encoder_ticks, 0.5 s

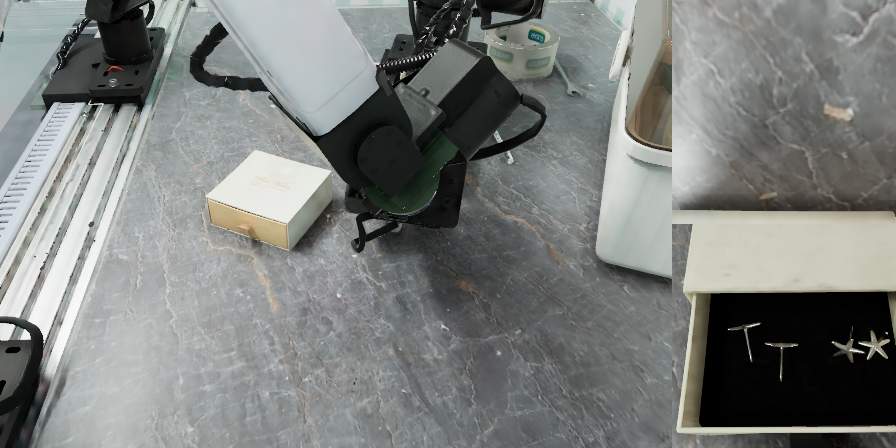R joints 27 116 55 9 -36 -34, 346 -22 14, 18 74 -64, 96 -27 -3, 27. L joints -28 133 106 -64 0 -101, 389 100 23, -2 1 -100, 96 -28 -2, 79. Camera 247 -517 388, 4 77 -64, 100 -6 -1
2355,3364,2674,2148,1634,1658,27,1729,3557,3251,1319,2053,901,79

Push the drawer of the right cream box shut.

2403,3403,2754,2160,1680,1719,28,1729,3557,3251,1319,2053,901,77
